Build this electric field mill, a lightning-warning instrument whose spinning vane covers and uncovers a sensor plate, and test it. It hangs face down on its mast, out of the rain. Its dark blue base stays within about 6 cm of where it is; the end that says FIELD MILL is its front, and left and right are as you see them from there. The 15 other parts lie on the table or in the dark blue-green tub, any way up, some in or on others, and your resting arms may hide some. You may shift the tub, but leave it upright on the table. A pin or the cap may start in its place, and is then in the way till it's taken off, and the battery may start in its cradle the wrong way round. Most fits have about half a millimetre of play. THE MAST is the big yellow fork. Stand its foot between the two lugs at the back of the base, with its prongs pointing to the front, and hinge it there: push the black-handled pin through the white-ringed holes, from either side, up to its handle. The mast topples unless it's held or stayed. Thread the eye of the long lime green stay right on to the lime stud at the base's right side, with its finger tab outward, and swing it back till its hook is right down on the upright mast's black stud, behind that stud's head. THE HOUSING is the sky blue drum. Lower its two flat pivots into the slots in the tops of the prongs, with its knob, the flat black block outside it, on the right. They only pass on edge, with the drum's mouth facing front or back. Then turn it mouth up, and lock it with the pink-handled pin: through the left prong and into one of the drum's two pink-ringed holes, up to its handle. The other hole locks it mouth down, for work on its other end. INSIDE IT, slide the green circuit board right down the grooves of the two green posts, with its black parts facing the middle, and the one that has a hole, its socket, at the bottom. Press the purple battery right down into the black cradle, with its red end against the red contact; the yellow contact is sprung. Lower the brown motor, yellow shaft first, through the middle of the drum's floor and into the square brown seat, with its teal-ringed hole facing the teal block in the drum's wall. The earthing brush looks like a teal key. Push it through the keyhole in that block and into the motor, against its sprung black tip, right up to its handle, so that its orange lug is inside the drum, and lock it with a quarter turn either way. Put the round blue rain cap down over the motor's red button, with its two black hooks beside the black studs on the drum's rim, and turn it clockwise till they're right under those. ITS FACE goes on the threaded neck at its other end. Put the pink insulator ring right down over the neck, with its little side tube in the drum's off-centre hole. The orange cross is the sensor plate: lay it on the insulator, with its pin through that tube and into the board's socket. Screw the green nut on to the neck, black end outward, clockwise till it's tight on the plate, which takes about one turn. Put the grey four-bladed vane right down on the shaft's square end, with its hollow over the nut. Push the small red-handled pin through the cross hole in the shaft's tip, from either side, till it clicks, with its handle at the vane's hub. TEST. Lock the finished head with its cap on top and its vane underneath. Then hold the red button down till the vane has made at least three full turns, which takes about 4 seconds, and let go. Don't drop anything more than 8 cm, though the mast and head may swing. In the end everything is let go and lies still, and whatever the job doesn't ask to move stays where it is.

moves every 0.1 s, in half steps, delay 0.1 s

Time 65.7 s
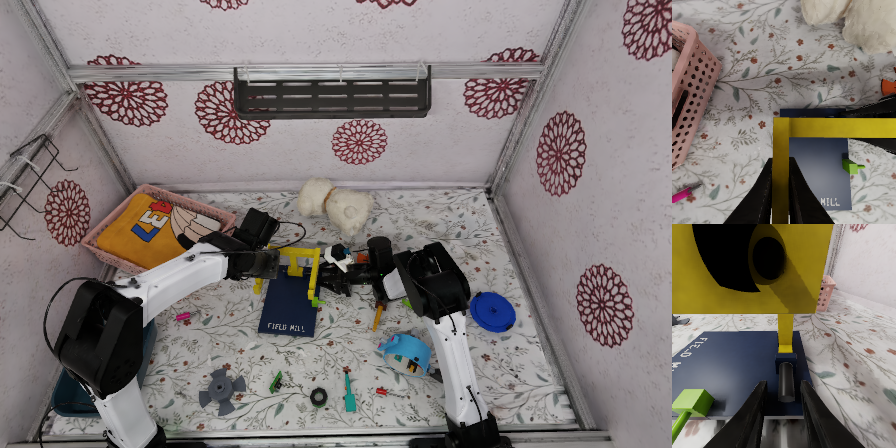C550 R488718389402519509509502600033 L458696383504587549599501490012

R568448518490516487518
R552442531488522479510
R537448536485526473500
R532466533478528466500
R533476532475532460500
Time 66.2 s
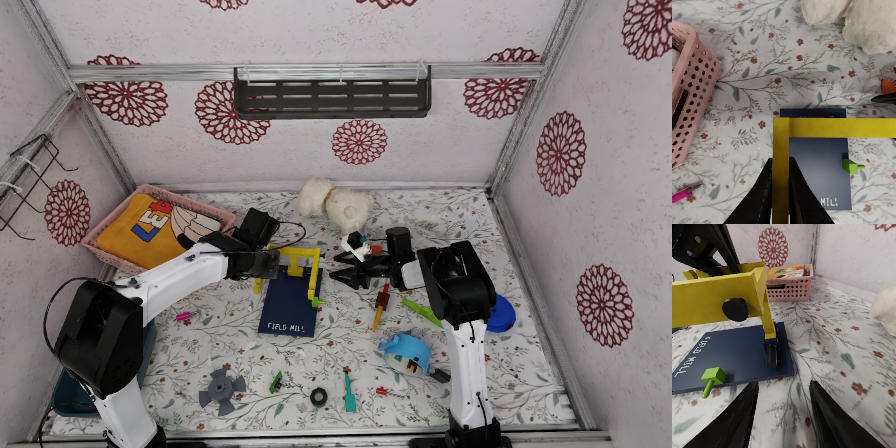C550 R499712393407532518523512597051 L458696383504587549599501490012

R539476521475530457500
R545470509475530454500
R552462500478526454500
R557458493478524454500
R560454484481522454500
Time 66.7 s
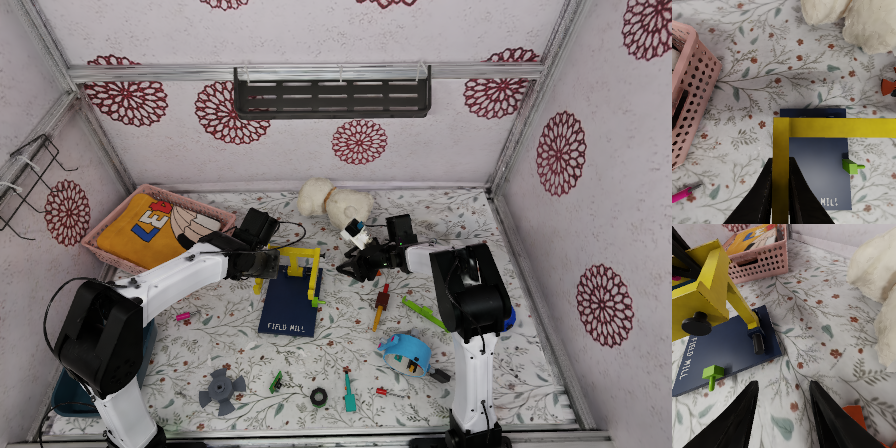C550 R506709394422557524542521588051 L458696383504587549599501490012

R566452479483520453500
R569458470483518453500
R570462466484516452500
R574474462484514452500
R576482461484512452500
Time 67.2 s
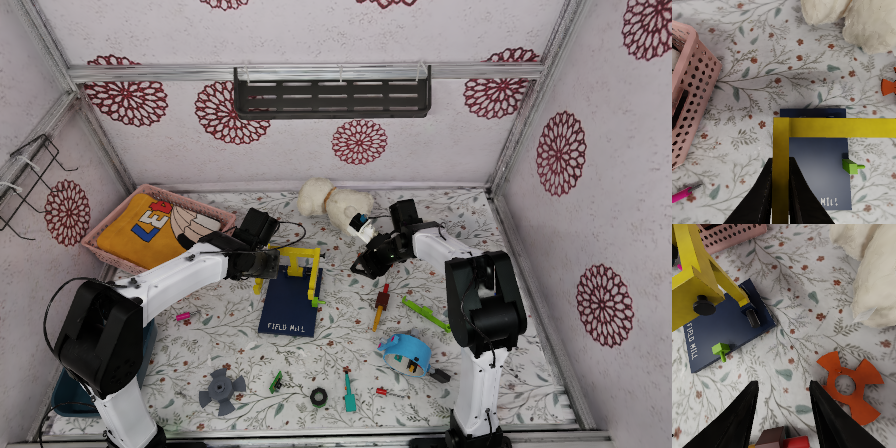C550 R517706389443579522557519580051 L458696383504587549599501490012

R577488462484510452500
R579492463483508450500
R579492463483506450500
R580492462483504450500
R582496458481502452500
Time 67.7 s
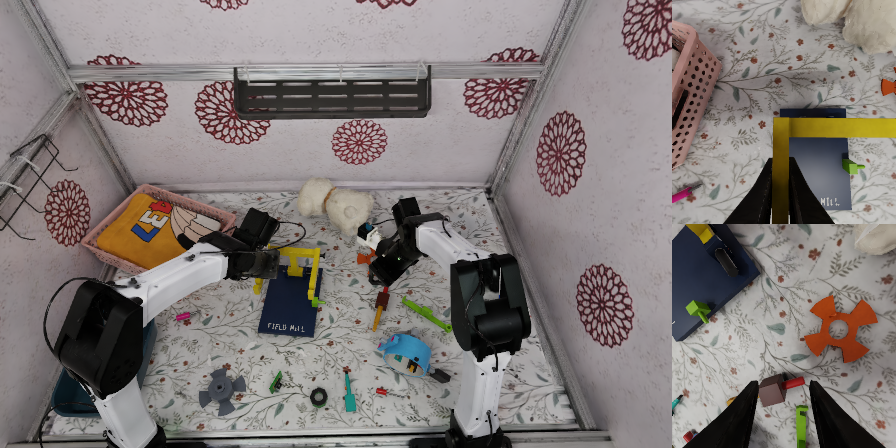C550 R530709381468594511565514575051 L458696383504587549599501490012

R582498455480500450500
R583496454477496450500
R582494455476494449500
R579492455476492451500
R575494453474492456500
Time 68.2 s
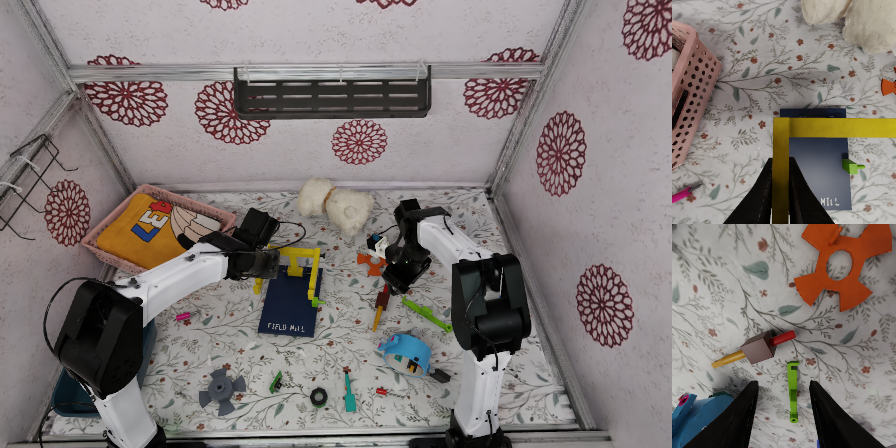C550 R542709374494600499567505574051 L458696383504587549599501490012

R562492460478492463500
R557488473482492467500
R550488483487492469500
R541488488489492474500
R533494488489494480500
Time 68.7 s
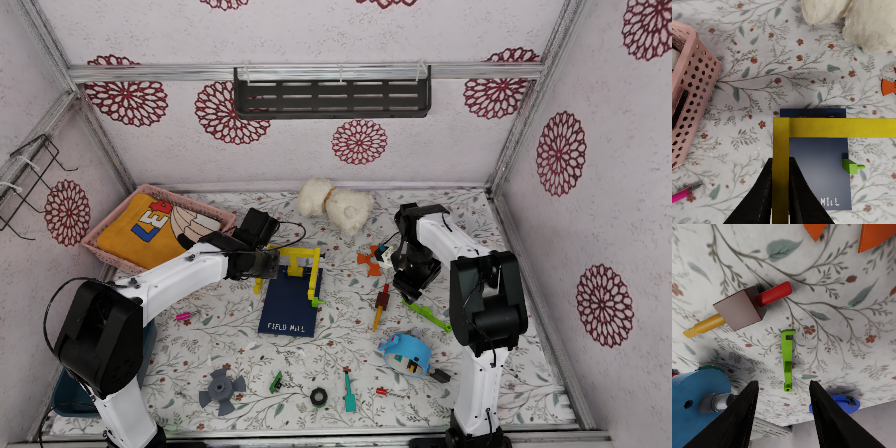C550 R551710369511599489566501575051 L458696383504587549599501490012

R527498488490494484500
R523502486490496487500
R523504486492496489500
R522506482490496490500
R522508479490496490500
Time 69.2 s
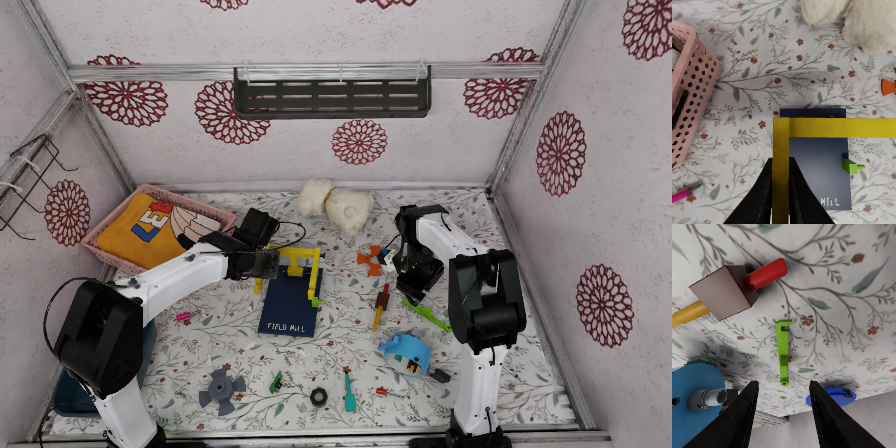C550 R553710368515598487565500576051 L458696383504587549599501490012

R519508482490496490500
R514504486492496491500
R513500490493496493500
R511500492494496494500
R511500492494496494500
R511500492494496494500
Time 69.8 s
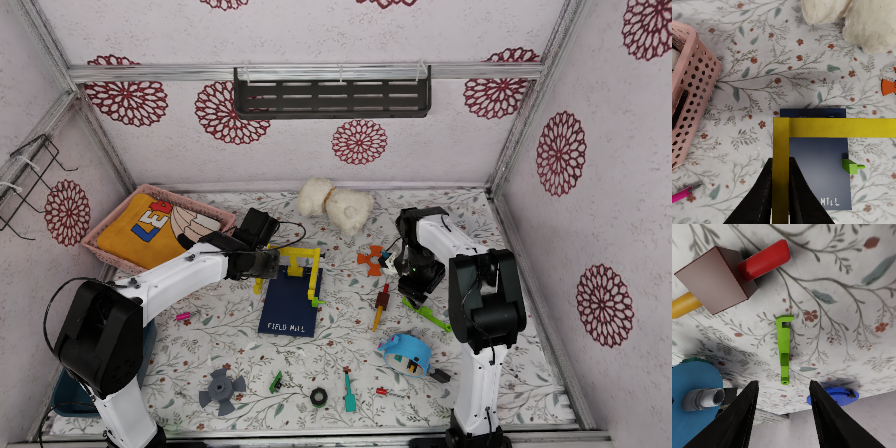C550 R554711367516598485565500576051 L458696383504587549599501490012

R510500490494498494500
R507500490496498496500
R504498493
R502498496
hold
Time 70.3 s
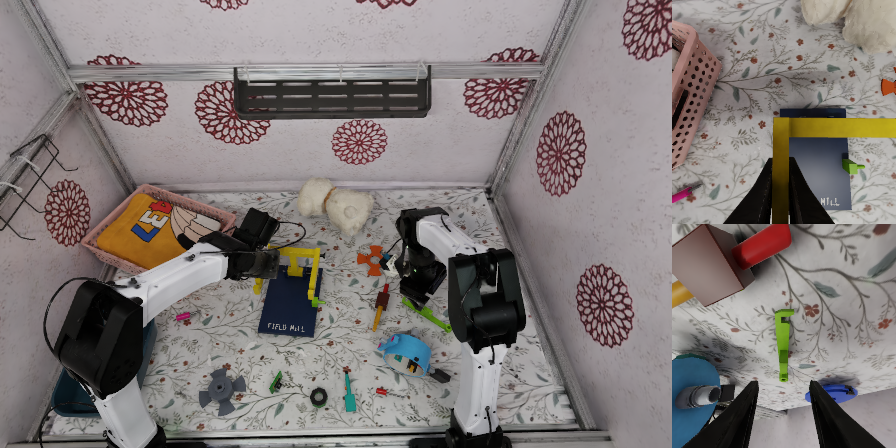C550 R555711366519597484564500577051 L458696383504587549599501490012

hold
hold
hold
R506516494
R510528490499500499500
R511532492
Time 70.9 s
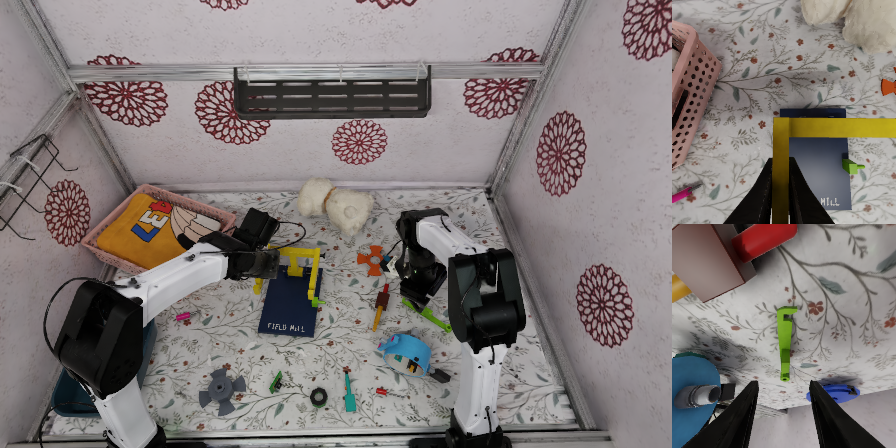C550 R556713363520596481564502577051 L458696383504587549599501490012

R508528506
R505526511508500500500
R504524513508500500500
R503518511507500502500
R503516514507500502500
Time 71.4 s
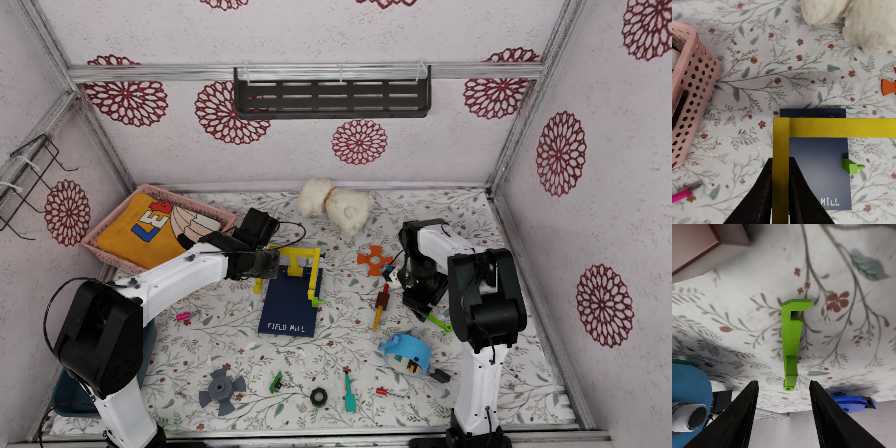C550 R558718361520596481564502577051 L458696383504587549599501490012

R501516513506500500500
R501518510
R503518509
R503520509
R501514510
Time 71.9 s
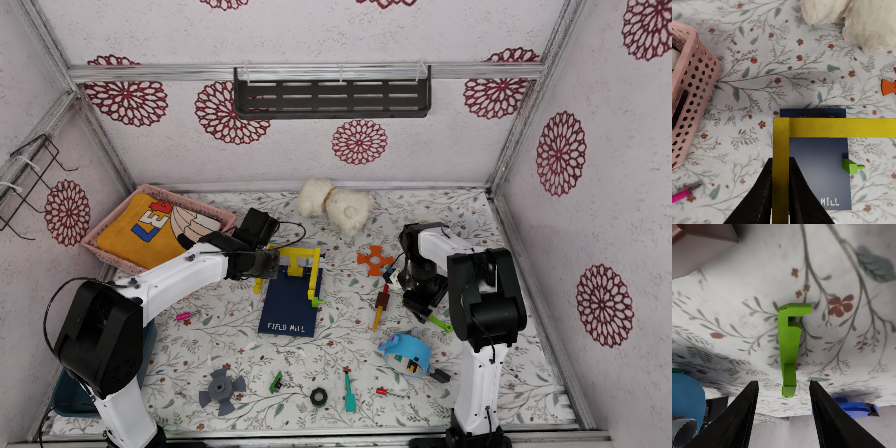C550 R558720361520596481564501577051 L458696383504587549599501490012

R501510510
R500506511504500502469
R500506508504500502469
R500506508504502502483
R500504508
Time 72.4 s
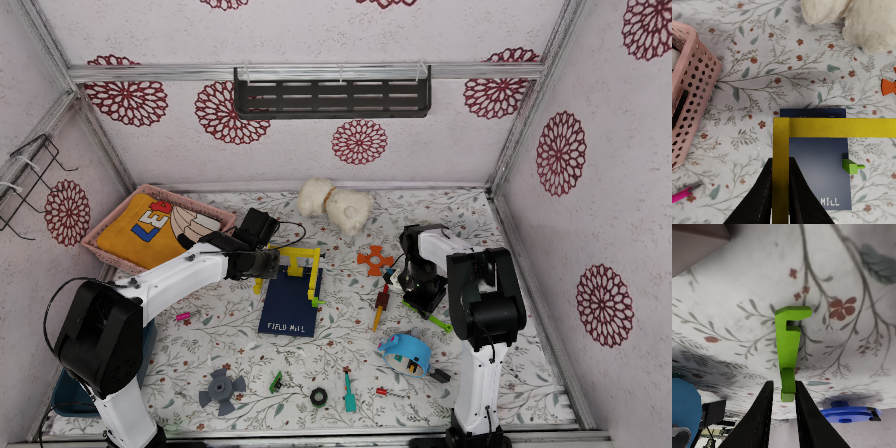C550 R559721362520596482564501577021 L458696383504587549599501490012

R498502507
R500502506
R497502503501500501479
R499500501500500500479
R499500499500500500490
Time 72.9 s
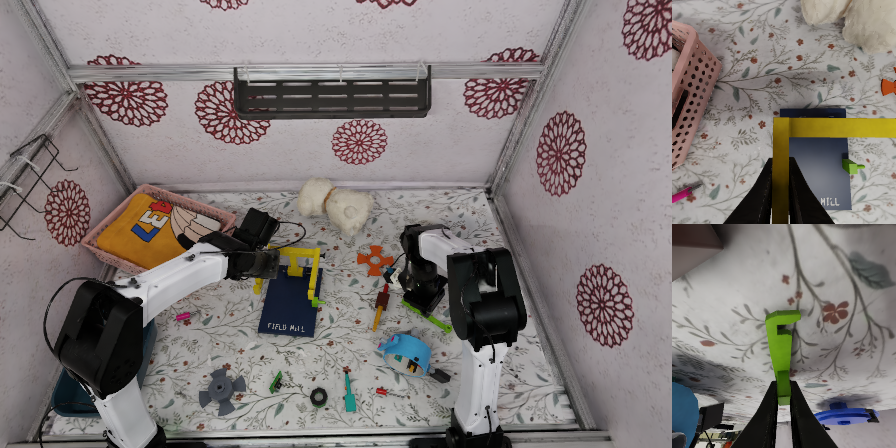C550 R559722363520597483564500577010 L458696383504587549599501490012

R500502500500500500490
R500502500500500500490
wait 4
R497466500
R493432498498500504490
R475392497502504517490
R458360496508506528490
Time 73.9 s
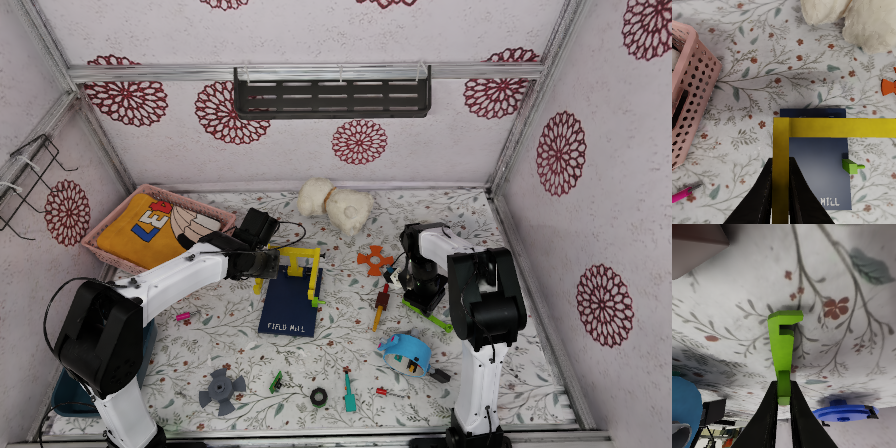C550 R558718363519596482564502576010 L458696383504587549599501490012

R441354493515508541490
R431358489519510548490
R421396493516508554490
R415428501516508557490
R411450514516506560490
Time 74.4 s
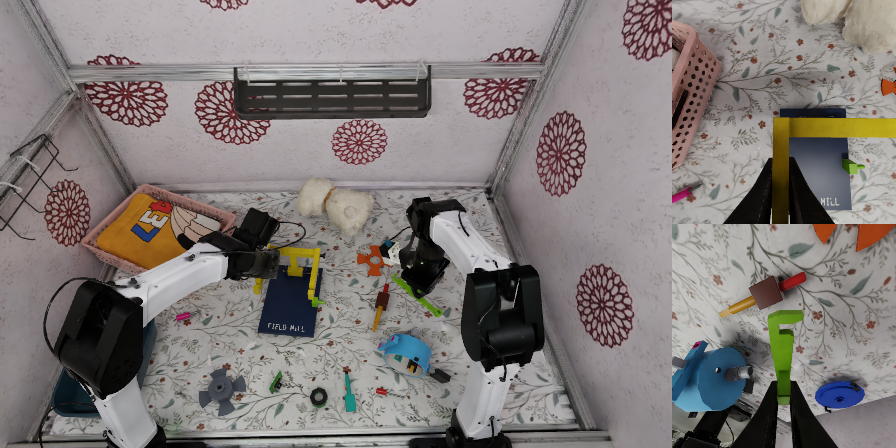C550 R547699364493599491566511575010 L458696383504587549599501490012

R409458526521506563490
R410460531524504563490
R413460531524504563490
R414456532526502561490
R416452534526500561490
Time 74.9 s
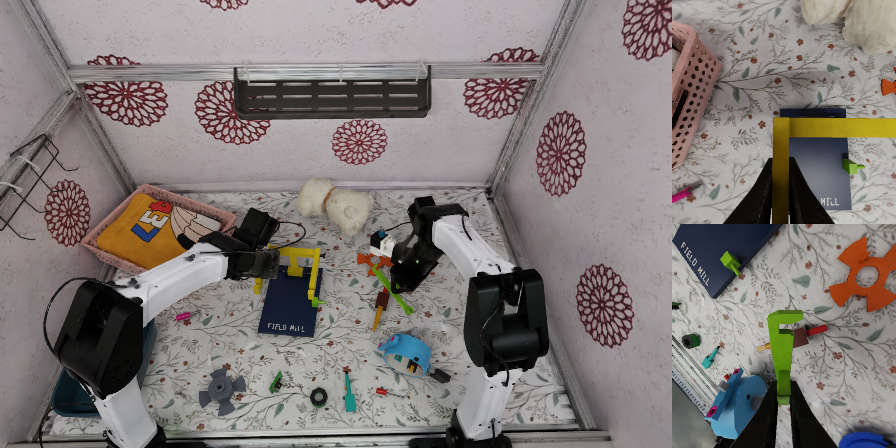C550 R533698367462592497561527574010 L458696383504587549599501490012

R419444531526496561490
R422438531527496563490
R425432525527494563490
R427428523527492563490
R432422521530490563490
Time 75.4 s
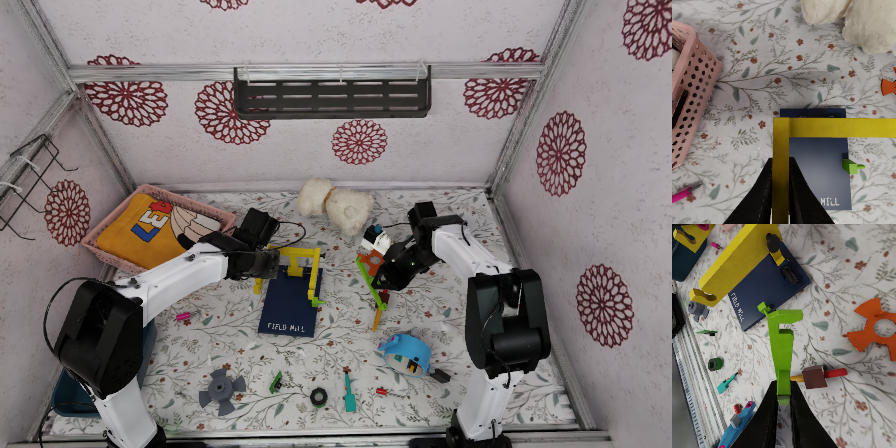C550 R521697369436576503550539577010 L458696383504587549599501490012

R436418520530488563490
R440418519533484563490
R443418519534482564490
R447436523535480563490
R453454526537478562490
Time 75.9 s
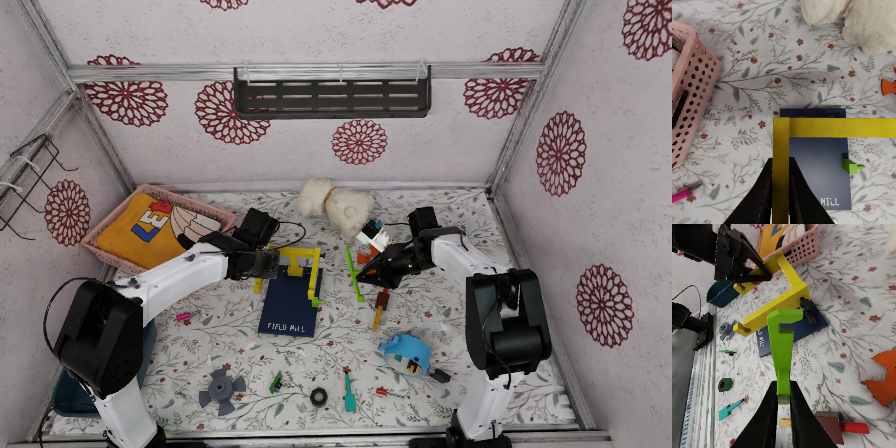C550 R512691372415552505531542585010 L458696383504587549599501490012

R461492526529480553490
R470524521520482544490
R477536516516484537490
R483510514516488529490
R484498512514490523490
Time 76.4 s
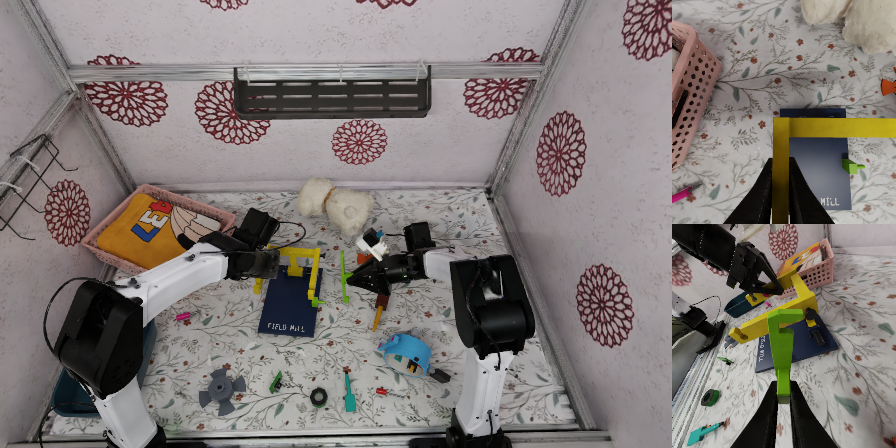C550 R507701374405533501515542589010 L458696383504587549599501490012

R483492508511492520490
R483502502507492519490
R484508498501494516490
R487504498503494514490
R487490501504494513490
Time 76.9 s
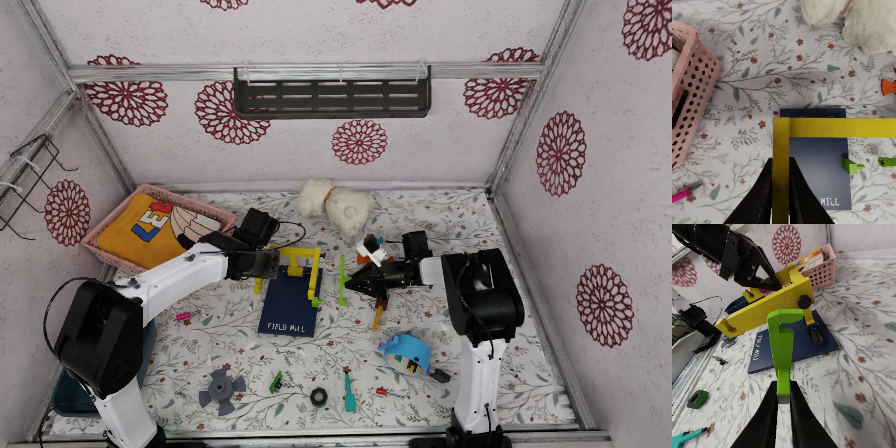C550 R506706375404528501513542590010 L458696383504587549599501490012

R483482500505494511490
R479480495504492510490
R473482492504492510490
R471482489503492509490
R472484491503492509490
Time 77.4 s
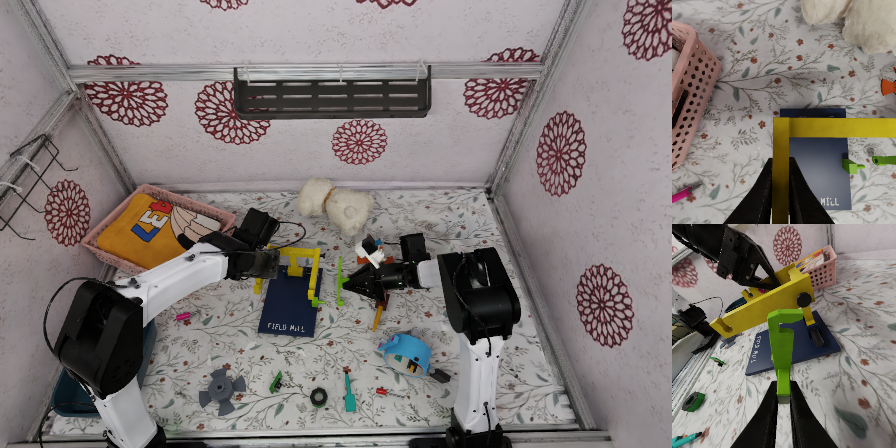C550 R504707375403526500511541590010 L458696383504587549599501490012

R479484492503494509490
R486484497503494509490
R489484497503494506490
R490482498503494506490
R490480498503494506490
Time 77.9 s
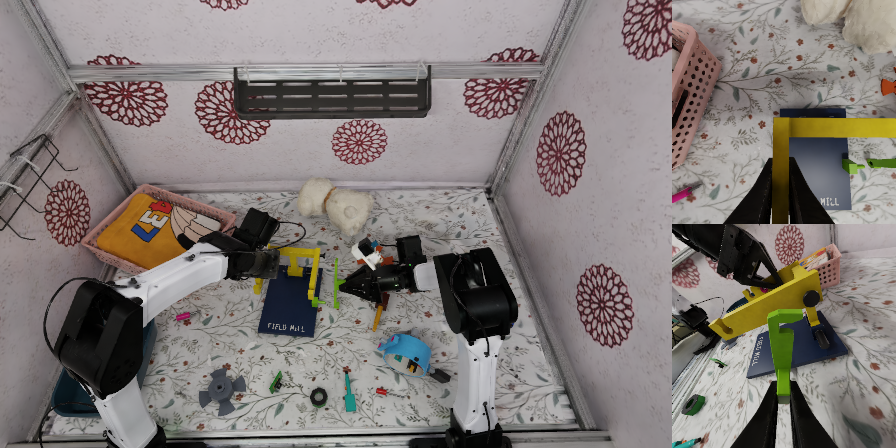C550 R503707374403526499511542590010 L458696383504587549599501490012

R489480500504494507490
R490480501504494507490
R491482503506496506490
R496486504504498504490
R498492504
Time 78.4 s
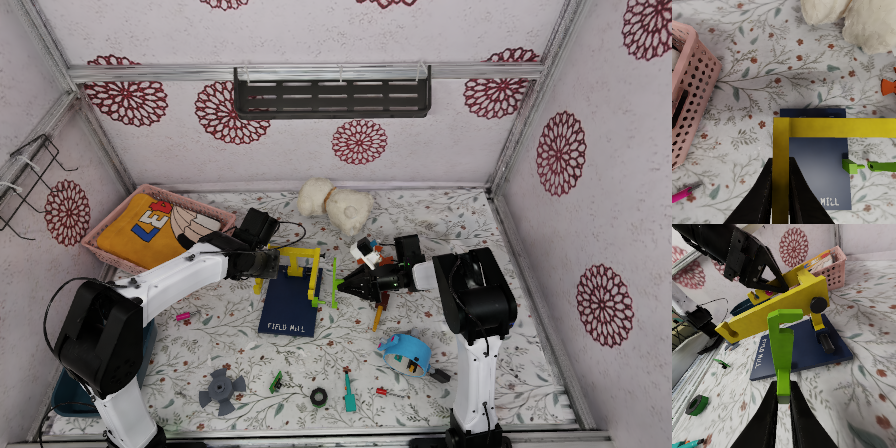C550 R502705374403523497507541591010 L458696383504587549599501490012

R500494503
R500496503
hold
hold
hold
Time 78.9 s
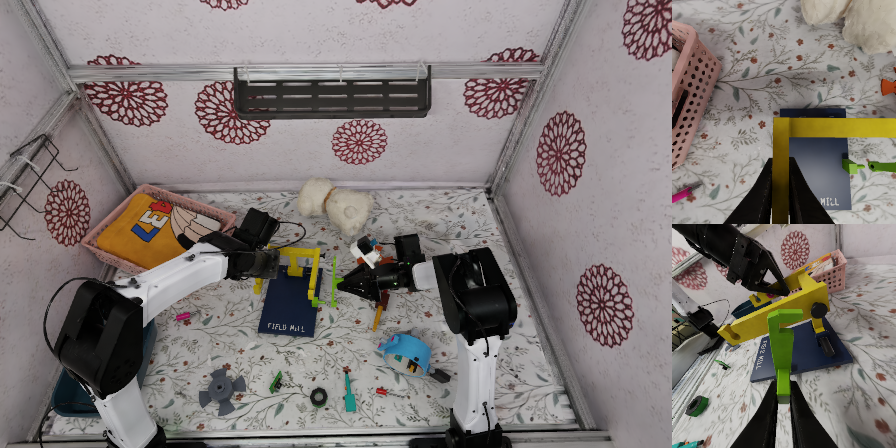C550 R502705374403522497507541591010 L458696383504587549599501490012

R494498503
R489496503
R484496504
R484498504
R486500505
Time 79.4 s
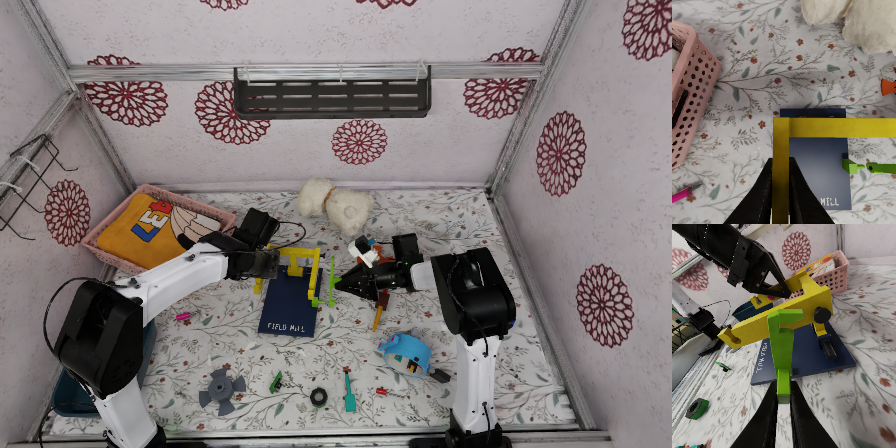C550 R500704374402522496506541591010 L458696383504587549599501490012

R491502505
R494504506
R500508506
R500508506
R501510504
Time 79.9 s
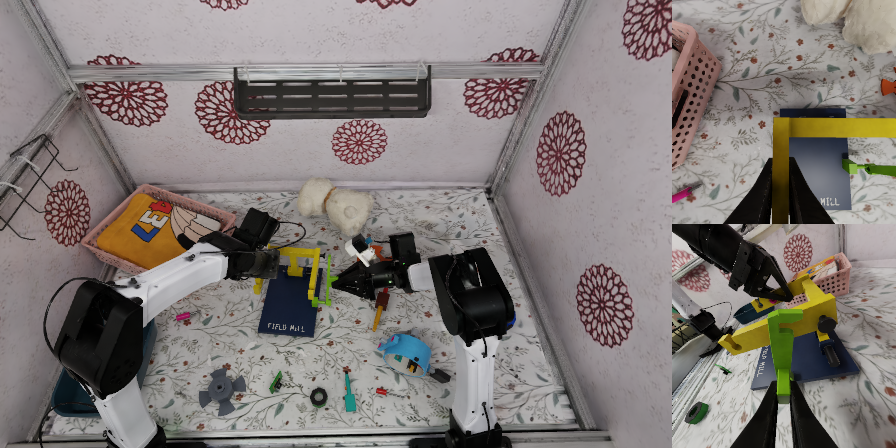C550 R498703374402521496505541591010 L458696383504587549599501490012

R501510504
R500510503
R500508503
R500506500
R501506499
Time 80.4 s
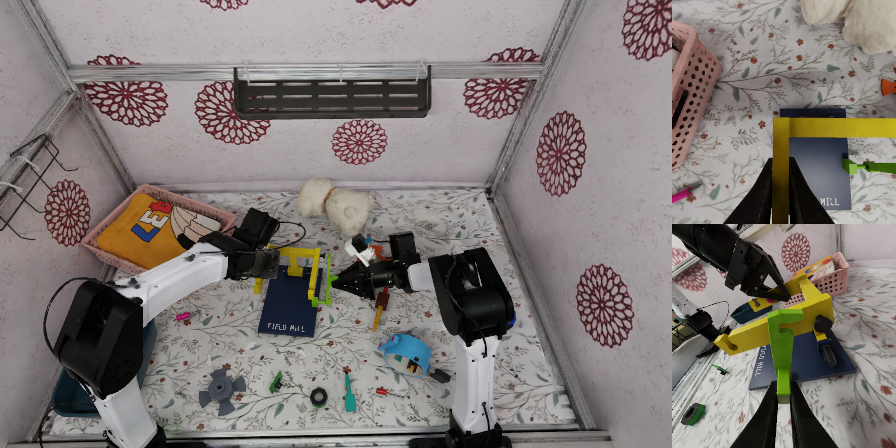C550 R498703375403522497507540591010 L458696383504587549599501490012

R500504497
R500504497
R500504497
R500504497
R500504497
R500502497
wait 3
R502504496
R502504496
R503504497
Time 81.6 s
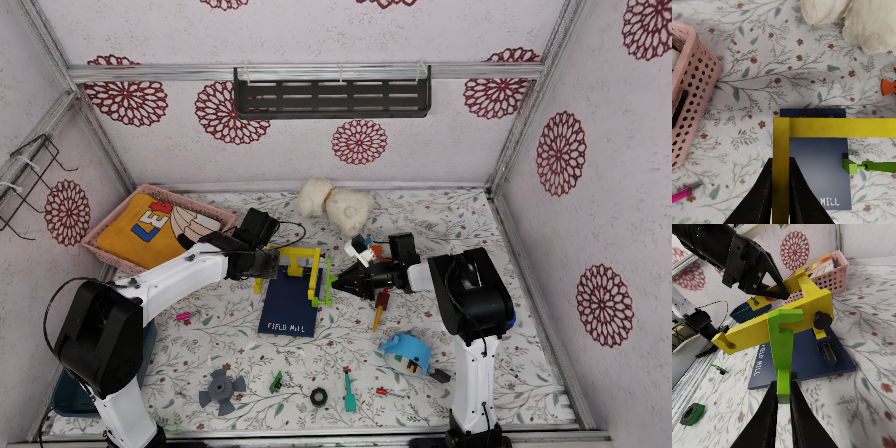C550 R498704374403523497507541591010 L458696383504587549599501490012

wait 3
R499500501
R496500501
R491500503
R491498503
R487498504
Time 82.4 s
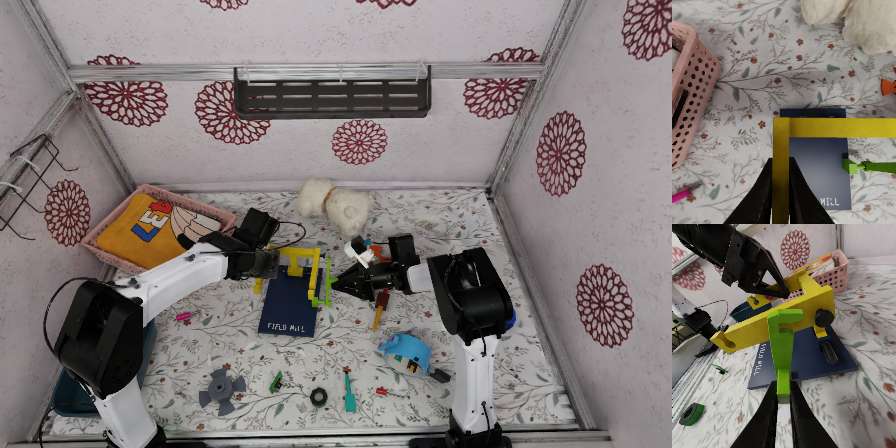C550 R498705374403523497507541591010 L458696383504587549599501490012

R484498504
R480498505
R477500505
R479502504
R479502504
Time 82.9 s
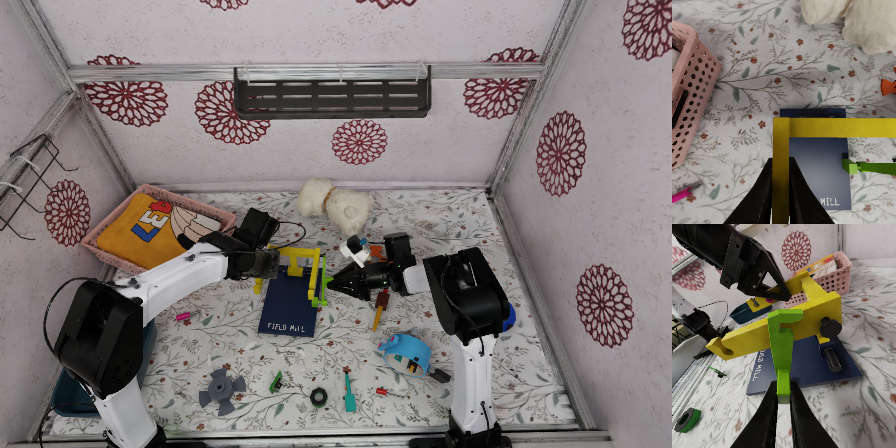C550 R495704374403522497506540591010 L458696383504587549599501490012

R486502503
R491502503
R494502503
R496502501
R496502501
